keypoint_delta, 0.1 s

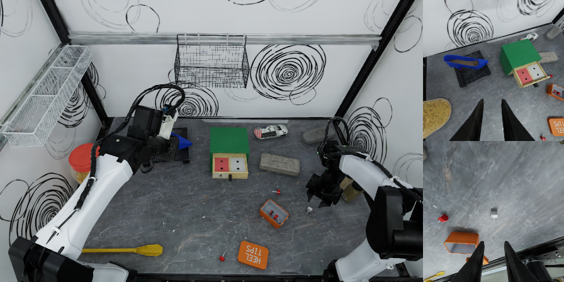R 368 775 379, -5 100 -8, 78 -1 -62, 34. L -120 577 473, 24 71 66, 94 0 -34, 30. Camera 861, 1 76 64, 100 -1 0

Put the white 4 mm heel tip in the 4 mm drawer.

R509512509470494477479496473 L500500500504500498496500502
